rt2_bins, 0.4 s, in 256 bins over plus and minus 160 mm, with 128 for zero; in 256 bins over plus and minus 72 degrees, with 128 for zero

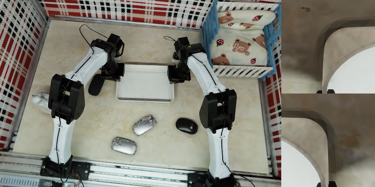R 434 -120 26, -11 20 -97, 6 -98 -20, 3. L 420 138 26, -9 -20 -98, 6 -98 20, 2. Camera 36 7 919, 34 2 -94, 10 -100 2

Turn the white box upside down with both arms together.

0 139 131 152 129 115 126 255 138 128 153 128 116 126 255
